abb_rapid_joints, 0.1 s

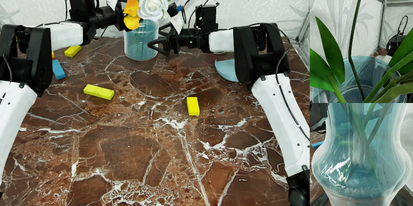R joints 10 162 129 13 -60 -17, 622 -50 67, 32 93 -18, 95 -33 -1, 91. L joints -14 159 135 24 50 0, 638 4 163, 41 -91 -1, -91 -41 2, 79. Camera -187 -5 562, 71 -4 -71, -5 -100 0
T_ROB_R: MoveAbsJ [10.2,161.9,129.3,12.8,-59.8,-16.8], vmax, fine, tool0;
T_ROB_R: g_MoveTo 91.4;
T_ROB_L: MoveAbsJ [-13.8,159.4,134.9,24.0,49.8,-0.3], vmax, fine, tool0;
T_ROB_L: g_MoveTo 79.2;

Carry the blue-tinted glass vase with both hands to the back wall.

T_ROB_R: MoveAbsJ [10.2,162.9,128.8,14.5,-58.5,-15.3], vmax, fine, tool0;
T_ROB_R: g_MoveTo 96.6;
T_ROB_L: MoveAbsJ [-14.1,160.5,135.0,25.1,48.6,-0.3], vmax, fine, tool0;
T_ROB_L: g_MoveTo 96.3;
